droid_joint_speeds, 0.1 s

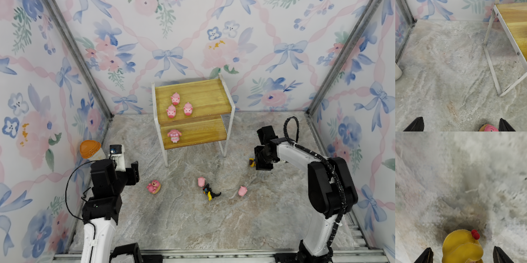R joints 13 111 75 -36 0 105, 407 -212 32, 27 6 -96, -96 4 -27, 54. L joints 10 48 41 -23 7 4, 304 334 218, 85 2 -52, 2 -100 -1, 69. Camera -79 63 907, 61 1 -79, -1 -100 -2

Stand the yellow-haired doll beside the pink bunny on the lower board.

[0.00, -0.01, 0.00, 0.00, 0.00, -0.01, 0.41, 0.00, 0.00, 0.00, 0.00, 0.00, 0.00, 0.23]
